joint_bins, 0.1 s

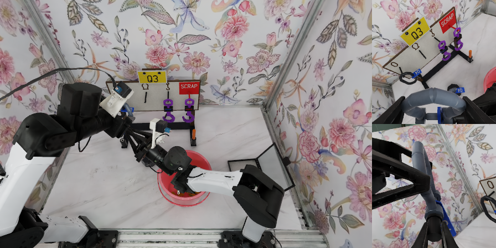R joints 60 97 57 61 2 28, 259 126 364, 51 79 36, 83 -32 -46, 17. L joints -37 78 112 -68 -15 15, 285 141 440, 80 -27 -54, -51 -78 -36, 75. Camera -130 -55 880, 64 0 -77, 0 -100 1

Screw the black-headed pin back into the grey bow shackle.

128 128 128 129 128 170 40 128 128 128 128 128 128 90
